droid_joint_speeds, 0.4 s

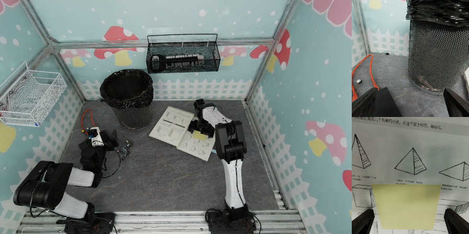R joints 13 130 103 -58 2 31, 445 -215 22, 8 -3 -100, -33 -94 0, 93. L joints -6 89 13 73 -7 -6, 374 290 143, 100 2 -7, 3 -99 10, 93. Camera -115 -62 882, 63 -1 -78, -1 -100 0

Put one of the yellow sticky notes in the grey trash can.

[0.00, 0.00, -0.01, 0.01, 0.01, 0.01, 0.14, 0.00, 0.00, 0.00, 0.00, 0.00, 0.00, 0.00]
